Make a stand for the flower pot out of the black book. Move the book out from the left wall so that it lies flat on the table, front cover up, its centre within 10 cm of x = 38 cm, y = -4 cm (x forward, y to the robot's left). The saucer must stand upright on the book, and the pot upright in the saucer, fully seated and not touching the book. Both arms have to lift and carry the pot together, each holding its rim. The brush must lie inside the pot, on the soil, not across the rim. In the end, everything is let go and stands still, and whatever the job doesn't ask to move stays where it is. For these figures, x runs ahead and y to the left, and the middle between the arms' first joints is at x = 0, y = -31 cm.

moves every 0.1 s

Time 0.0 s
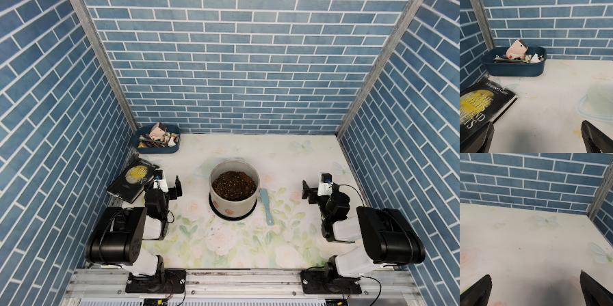C550 R596694375498523597599490504094 L436692377489521597599502510093

R488501494492499502468
R475503488484498503468
R459503480473496506484
R452509475463497507500
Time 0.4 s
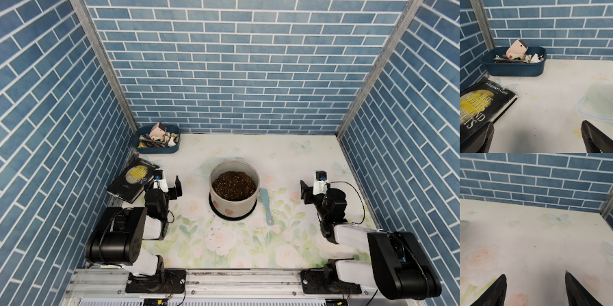C550 R585689373490531595599494512062 L436692377489521597599502510093

R451523468453499507500
R453537460446500506500
R459544455444501504500
R463541454446501503500
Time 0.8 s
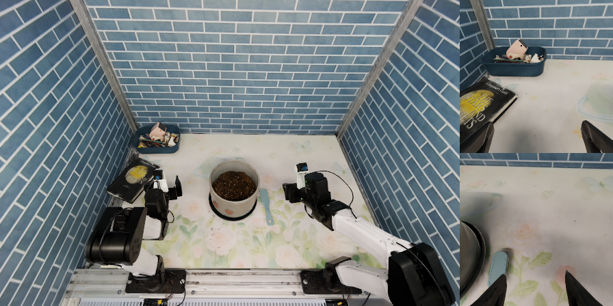C550 R565692367479566572598509520062 L436692377489521597599502510093

R467538456452502503500
R467533458458501503500
R474525465468501503500
R481517473476501503500
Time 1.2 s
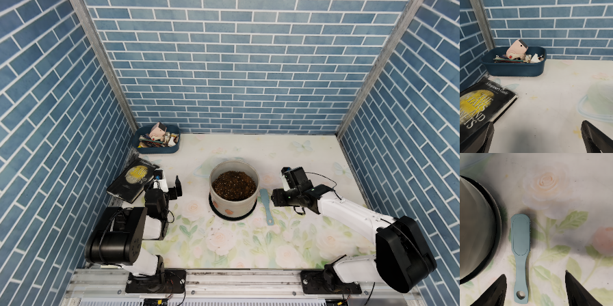C550 R555702357477588541597519515062 L436692377489521597599502510093

R490508483485502503500
R494502490491501502500
R496498494495501501500
R497497497
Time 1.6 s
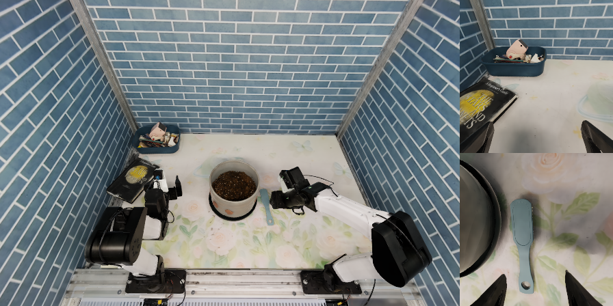C550 R554704354476591534597521512062 L436692377489521597599502510093

R497496499
R497496499
R497497499
R498499499
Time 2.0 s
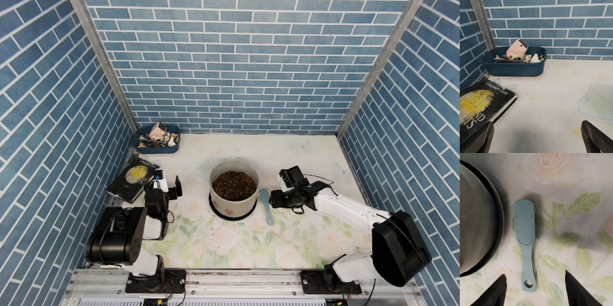C550 R553703354476591533597522511062 L436692377489521597599502510093

hold
hold
hold
hold
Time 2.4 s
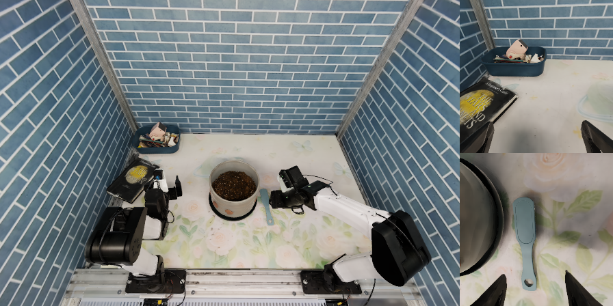C550 R553703354476592532597521511062 L436692377489521597599502510093

R490508503501499498480
R481516505502499495480
R476524508502499495490
R480525512504501495500
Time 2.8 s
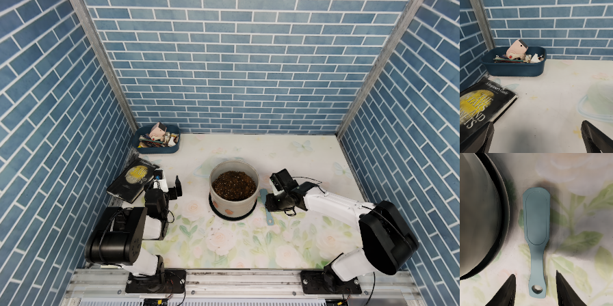C550 R547710352479594528597518515043 L436692377489521597599502510093

R489524516505503497500
R494523517506503499500
R497521515506503500500
R500521511505503500500
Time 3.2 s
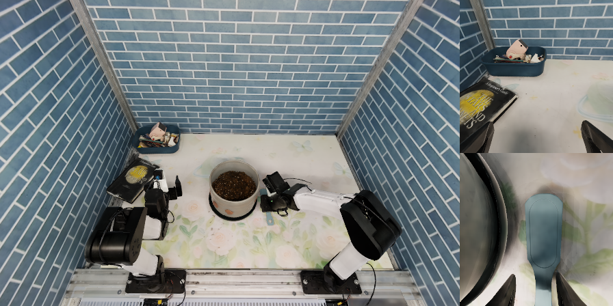C550 R544717356480593531598516514043 L436692377489521597599502510093

R503516506503502499500
R504511503502501499500
R505506501
R505505500
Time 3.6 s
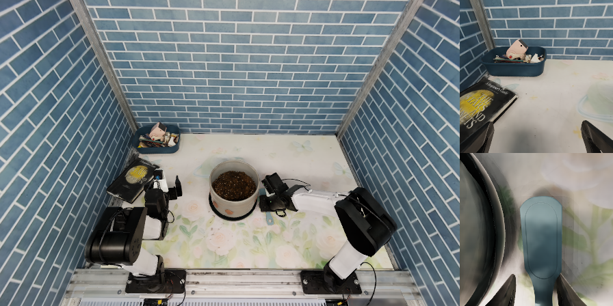C550 R543719357479592532598517514043 L436692377489521597599502510093

R506505499
R507506498
R506505498
R505503500
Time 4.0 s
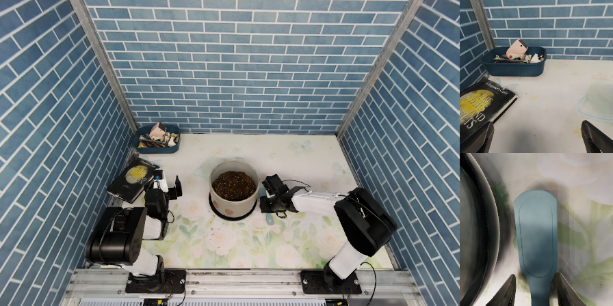C550 R544720357480593532598516513043 L436692377489521597599502510093

R503501501
R502501500
hold
hold
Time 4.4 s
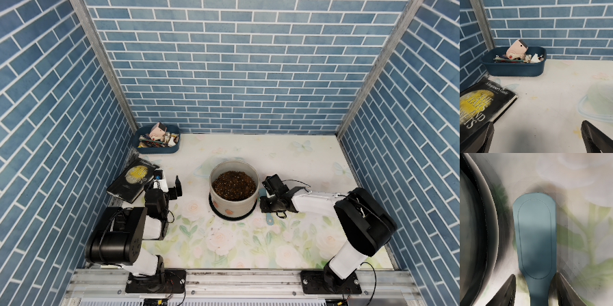C550 R544720357481592533598516513043 L436692377489521597599502510093

hold
R501500499500500499466
R501500499500500499466
R501500500500500499483
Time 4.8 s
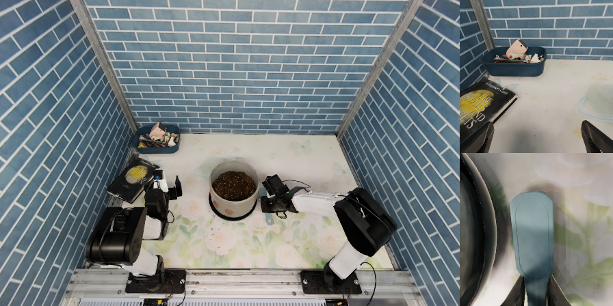C550 R544720357481592533598515513024 L436692377489521597599502510093

R501500500500500500485
R500500500500500500486
R500500499500500500486
R504482499
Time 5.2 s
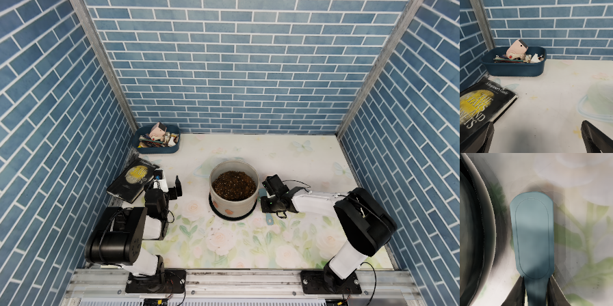C550 R544720357482593533598515513024 L436692377489521597599502510093

R509464499
R510437499501497500490
R506415503502494501490
R501405503503490501490
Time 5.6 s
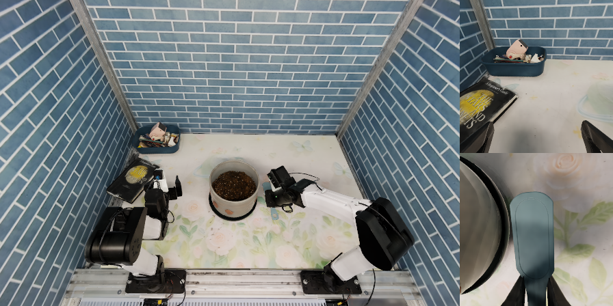C550 R547702358481592535598514515024 L436692377489521597599502510093

R501409497500488499490
R500417490497486496490
R498421487496485495490
R475439491497479494490
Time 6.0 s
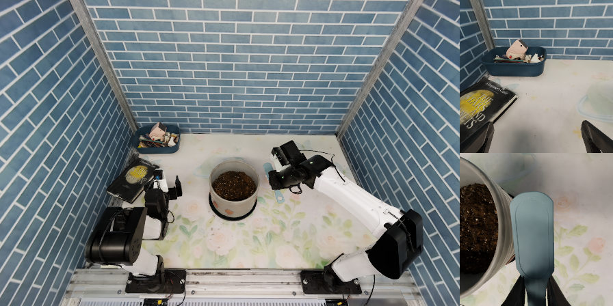C550 R545673361478590538596512527024 L436692377489521597599502510093

R453461495497473492490
R433493498496469490490
R425509501497468489490
R431510504499472492490
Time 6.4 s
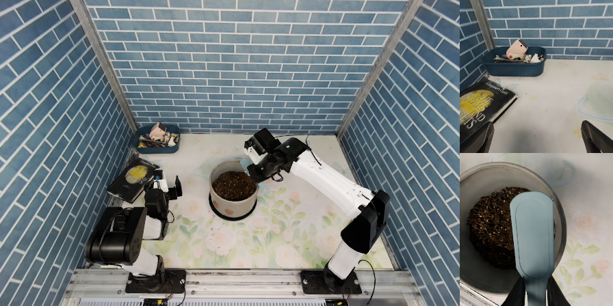C550 R527669362477593529586506551024 L436692377489521597599502510093

R437503507502475495490
R454497506503481497490
R466495504502485498490
R482495500501490499490
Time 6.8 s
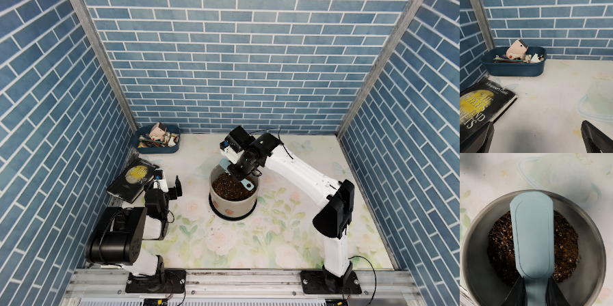C550 R509671366475594525573500569023 L436692377489521597599502510093

R491496498500494499490
R496497496500497500490
R495496497
R494496498
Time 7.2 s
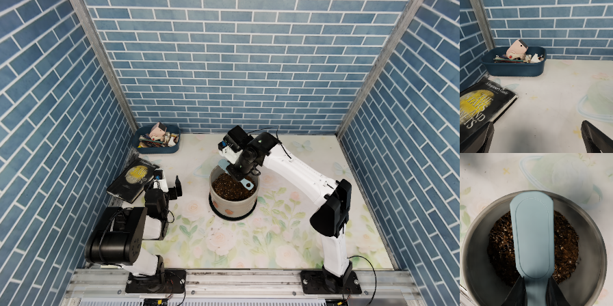C550 R509671365476594524571500570023 L436692377489521597599502510093

R494496499
R494496499
R496497500
R497499500
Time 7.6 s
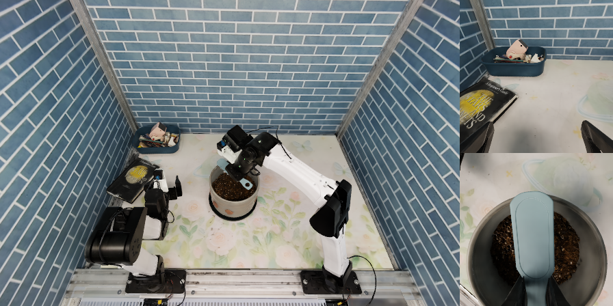C550 R508670365475594525570500571023 L436692377489521597599502510093

hold
hold
R499514499
R500527497
R501541497
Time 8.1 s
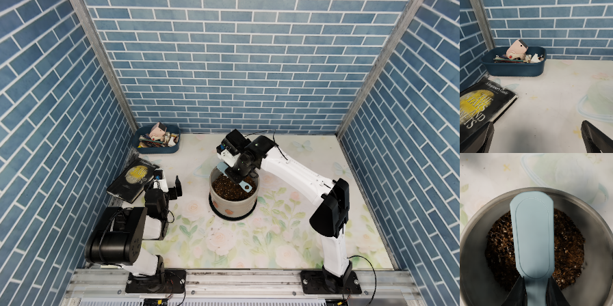C550 R508678364478595522570499571023 L436692377489521597599502510093

R500540498
R496525503505500505490
R494514506507500508490
R494506505506500507490
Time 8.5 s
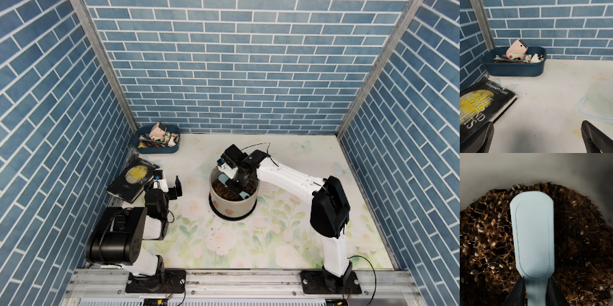C550 R509693363480596521570499571023 L436692377489521597599502510093

R496504504506500507490
R498501502504500505490
R500500500502500503490
R502499498
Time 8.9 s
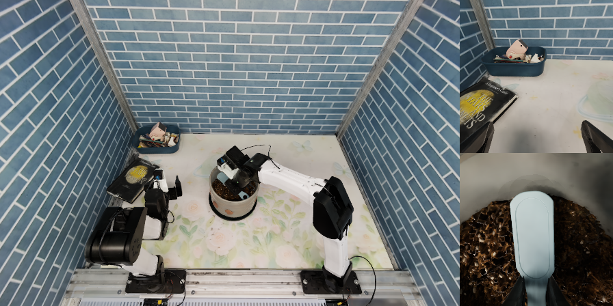C550 R507694365476594525570499571023 L436692377489521597599502510093

R503499497
R503500497
R503500497
R503499497
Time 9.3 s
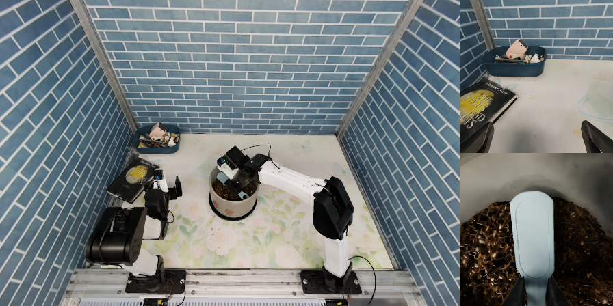C550 R507694365475593525570499571023 L436692377489521597599502510093

R504499497
R503499497
R503499497
R503499498
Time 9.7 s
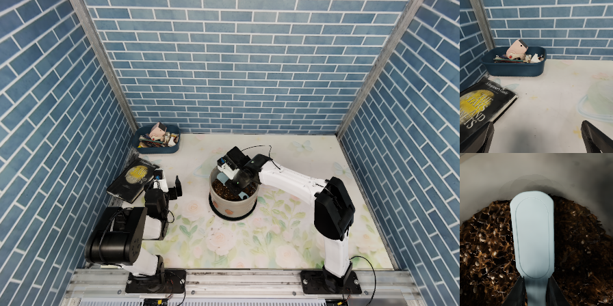C550 R507694365475593525570500572023 L436692377489521597599502510093

R503499498
R502499499
hold
hold
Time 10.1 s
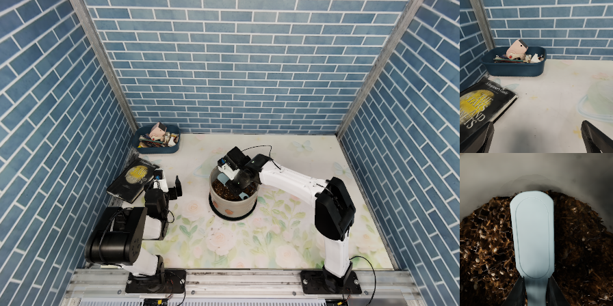C550 R508694364475594525570500572023 L436692377489521597599502510093

hold
R500500501500500500525 L509491498493500499460
R500499501500500500525 L518481496487501498460
R501483502501502500518 L530464494478501496472
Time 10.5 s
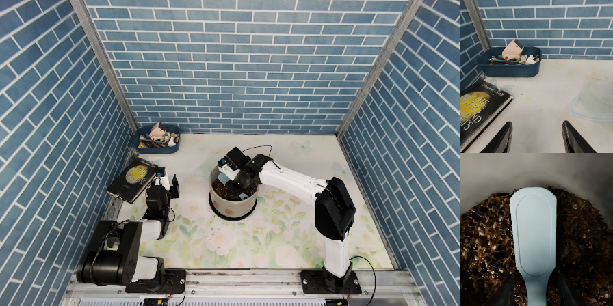C550 R508694363476594523570500572046 L441685377493523597600501507052

R502465503501503501500 L534464491468500495492
R507441506502505502500 L537482483455499495500
R512424508502508503500 L539499474445498496500
R523437506501520503500 L545506467442498497500
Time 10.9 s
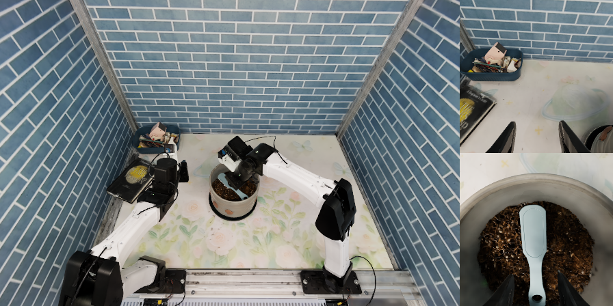C550 R508678365474593526572501569047 L456667379500545589600496502047

R535457505499531502500 L549506463443498497500
R546483505496540501500 L551515459446497499500
R548495509496545501500 L547525456450496500500
R544501511498543501500 L534534456458495502500
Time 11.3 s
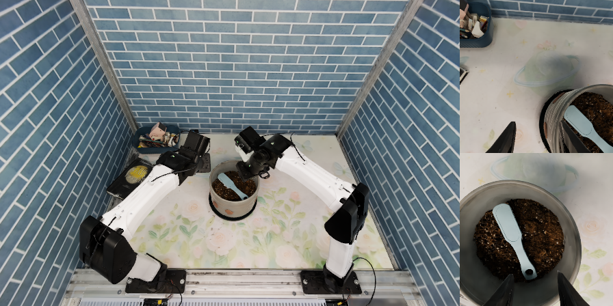C550 R519670365480593530589504546047 L476663376505575565600492500047

R538502511499540501500 L527531461465495502500
R528504509501531502500 L517521469475495501500
R522507509502524502500 L513512477482496500500
R514506508503516501500 L505506483488497500500
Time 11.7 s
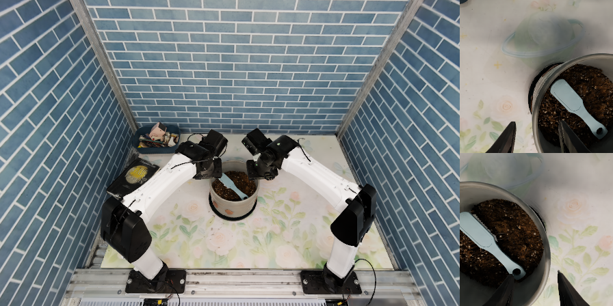C550 R529672366491595531599505515047 L485670368503590542600494504047

R506500510504510501500 L500503488492498501500
R501496511505506501500 L498502491495498501500
R500496510505504501500 L498502493496499501500
R500496509505503501500 L498501495497499501500
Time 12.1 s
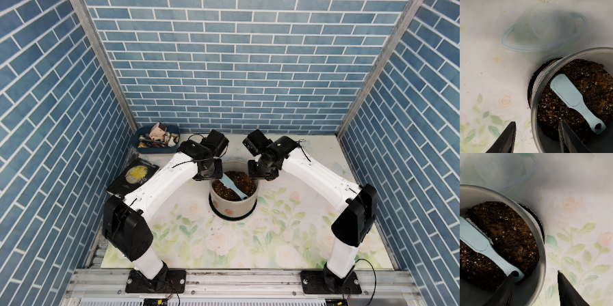C550 R531673366493595531599505509047 L485671367503592539600494506047

R500496509504503501500 L498501495497500501500
R501497507503503501500 L499501496
R501498505 L499501498
R501498503
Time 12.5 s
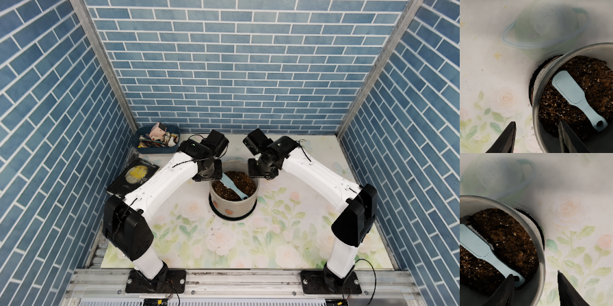C550 R531672368493594534600505507047 L485671365502593536600495507047

R500499502
hold
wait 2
R500510501 L501510502
R500520503 L502521505
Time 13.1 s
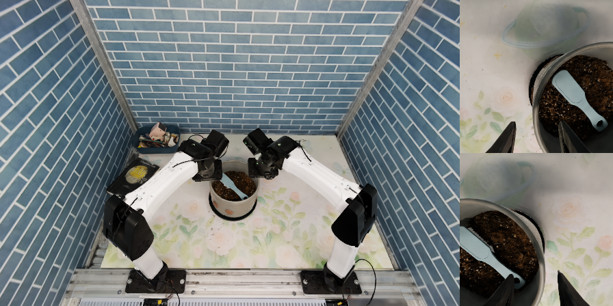C550 R531673369493593535600506506047 L485672365502593536600495507047

R501531503 L502532505
R500535503 L502539503
R497529503 L502535504
R495521503 L502528505
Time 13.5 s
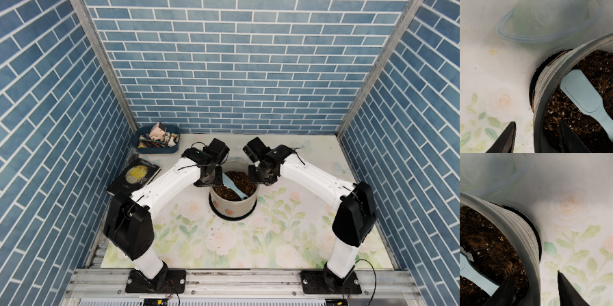C550 R532684369495594533600504505047 L485682365501594534600497507047

R495510503503499502500 L503516505
R496505502 L502509504
R497501501 L501505503
L500505501
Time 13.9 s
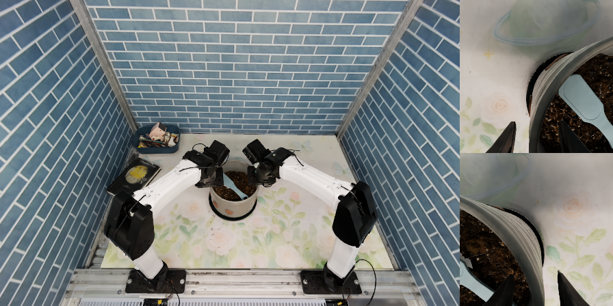C550 R531686370493593535600505505047 L486684367502593536600495506047

L499506500
R500501498 L499505499
R500501498 L499503499
R501501498
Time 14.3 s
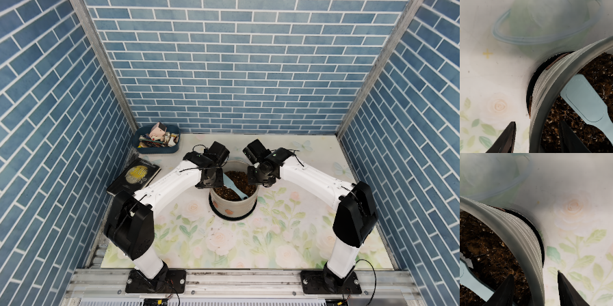C550 R531686370493593536600506505047 L486685366502593536600495506047

hold
hold
hold
hold
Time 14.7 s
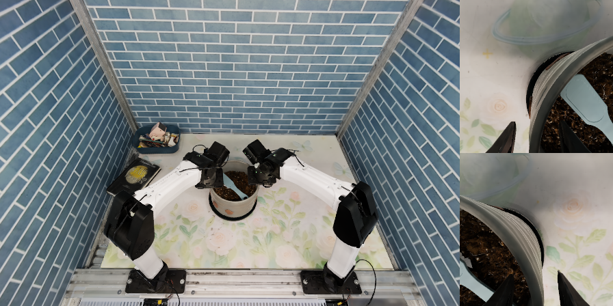C550 R532686370493593535600505505047 L486686366502593536600495506047

R500500500499499500460 L499500500500500500460
R500500500499499500460 L499500500500500500460
R500500500499500500473 L500499500500500500474
R496500499499500502489 L502499500500500499490
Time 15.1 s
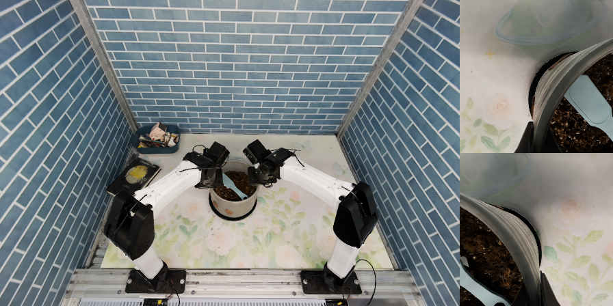C550 R532686370494593535600503508011 L485686366501593536600497507010

R496500500499501502490 L502499500500500499490
R497500500499502502490 L502499500500500499490
R497487500 L502486500
R497475500 L502473500
R498461501 L502460500
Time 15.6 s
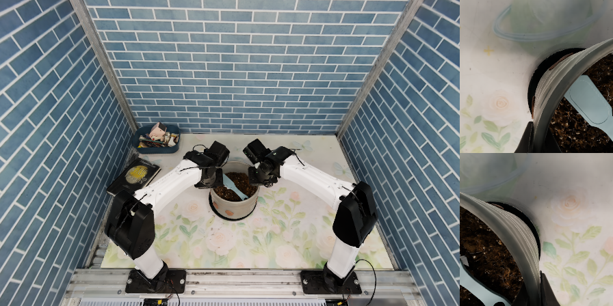C550 R533684368495595532600502508011 L486684365502594533600496506010

R497450505502501503490 L502447503
R512453501504503503490 L517450503505501499490
R527462495505506503490 L532459501505504499490
R546476486504508502490 L551475497504506498490
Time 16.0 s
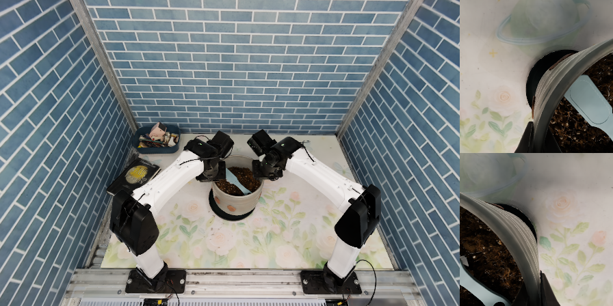C550 R537674366495595531600503505011 L490674365501595532600498503010

R558483481504510502490 L564482494504508498490
R561486481505510502490 L568485494505508497490
R559487483506509503490 L566485495505507497490
R555487486507508503490 L563484497506506497490
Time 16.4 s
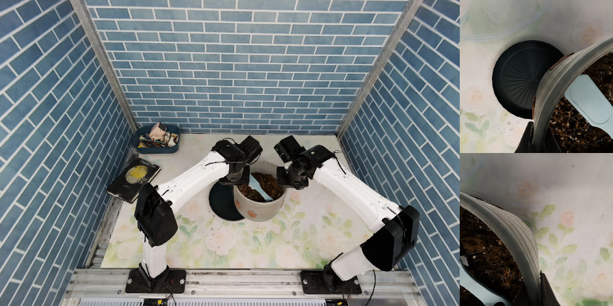C550 R559673357501596530600501493011 L512674361506595530600497491010

R554487487507508504490 L562484497506505498490
R551489488507508504490 L559486497506505498490
R549492488507507504490 L557489496506505498490
R539501492507505504490 L546498496505502498490
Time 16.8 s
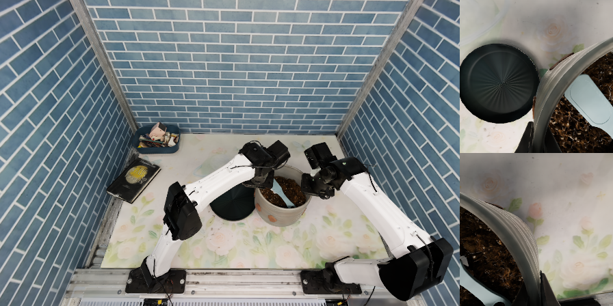C550 R579673349506595530598500482011 L533675358510595530598496480010

R531509497507502504490 L537505496505499499490
R519514503507499505490 L524511498505497499490
R512515508507498505490 L518512501505496499490
R505511512508498504490 L510508505506495499490
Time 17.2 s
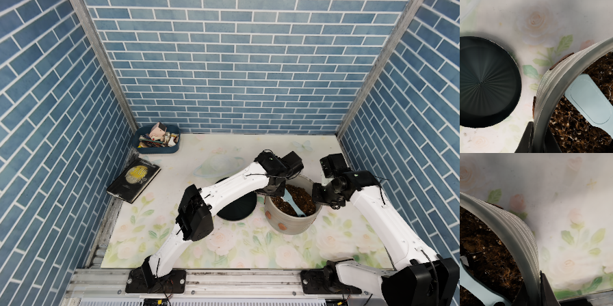C550 R588681344505596528598500481011 L542683354510595528598496479010

R501507514509499504490 L506505508507496498490
R498505516510499504490 L503503510508496498490
R497503516510499503490 L502502511508496498490
R495502515509499504490 L500501510507496498490
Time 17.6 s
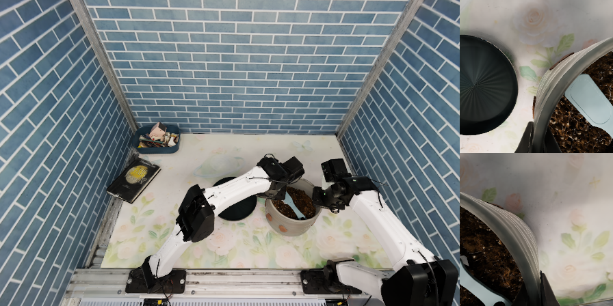C550 R589686345505595530598501481011 L543687354510595530598497479010

R494506514508499504490 L500505508506496498490
R494505513506500504490 L501504506504497498490
R495503511505500504490 L501503505502498498490
R500500500500500500490 L500500500500500500490
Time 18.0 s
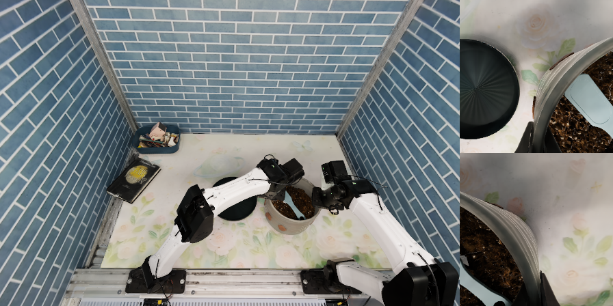C550 R589687346504594533598502482011 L543687355509594534598498479010

L500500500
hold
hold
R500500500500500500540 L501500500500500500540
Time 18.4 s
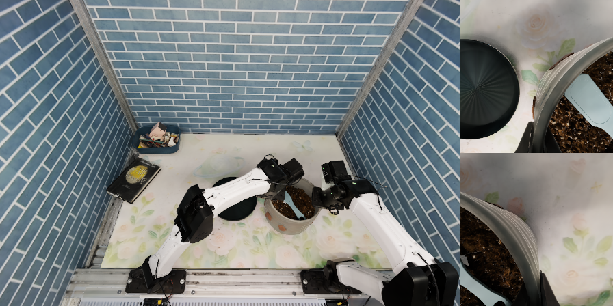C550 R589687346504594533598502482011 L543687355509594534598498479010

R500500500500500500540 L501500500500500500540
R500500500500500500540 L500500500500500500540
R500500500500499500513 L499500501501500501514
R500500500500499499506 L499500501501500501507
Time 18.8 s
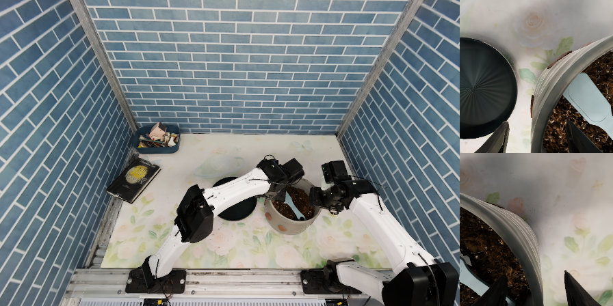C550 R589687346503594533598503481061 L543687354510594533598497479061

L499499501
L498500502
L498499502
R501492501 L498483502502499501500
R501484501 L499466501503499500500
R501469500 L491453503503500501500
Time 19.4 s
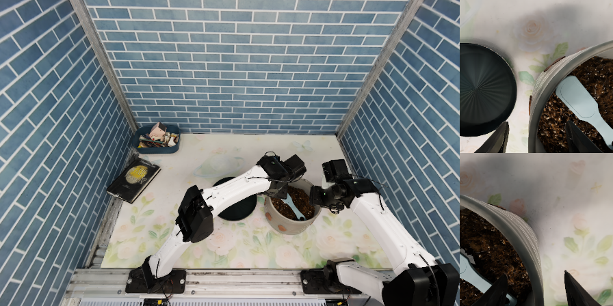C550 R589684346503594534598504481061 L545680356513593535598494479061

R501459499 L479453504
R493462495498498499500 L457476505496504508500
R484472491496498498500 L441499508493507512500
R472489487494494496500 L424516512491512514500
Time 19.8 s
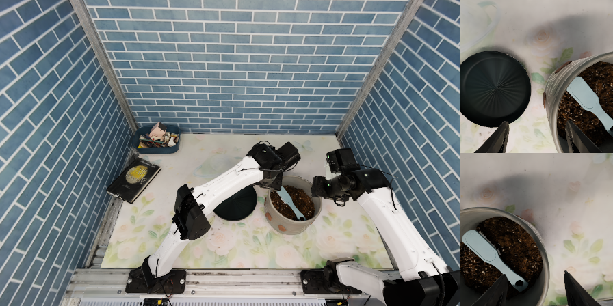C550 R585670347501592539599505485061 L533674359507594533597500477061

R466498487494493495500 L421510512493517511500
R463503490497489493500 L426502513495522506500
R462502493500485491500 L433499515497525503500
R460501496502481490500 L435504516497526504500
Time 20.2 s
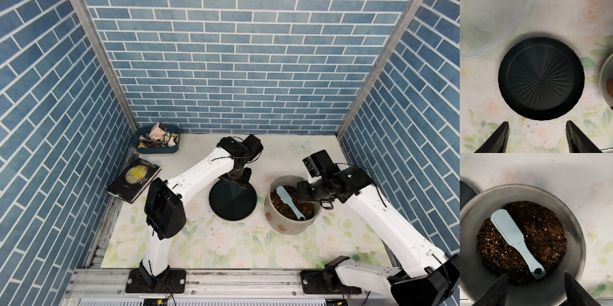C550 R572670344500593536600500500061 L509678364500597524594509466061

R459500498504480489500 L434509516496527505500
R459499500505479489500 L433511515496527506500
R457499501506478489500 L432511515496527506500
R457498503506477490500 L432510514496528506500
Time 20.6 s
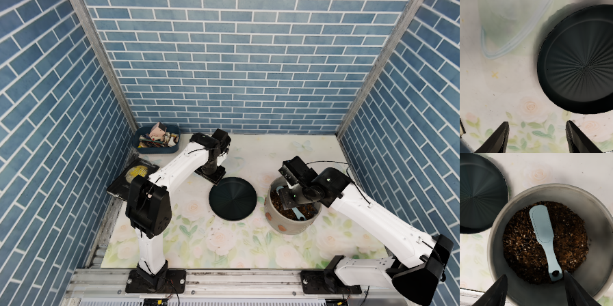C550 R557670341499592538596491525061 L484684370495598517584513448061

R455498503507476490500 L432509515496528506500
R455499503507475490500 L432510514496528506500
R455500502507475489500 L432510514496528506500
R457505503507475489500 L431513514495528507500
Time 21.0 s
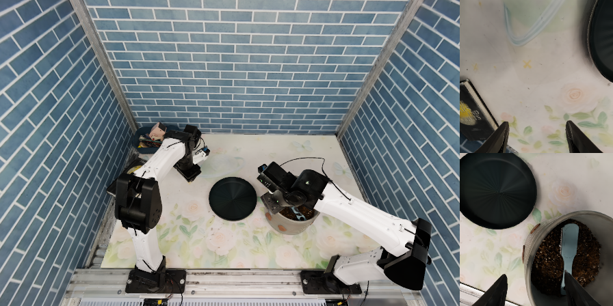C550 R541671340495591542583481552061 L457688377490599513569516430061

R459510502507474489500 L431515514495528508500
R463518501507473490500 L430521515493528509500
R465523501507473490500 L429524515492528509500
R469532500507473490500 L428523517492528510500
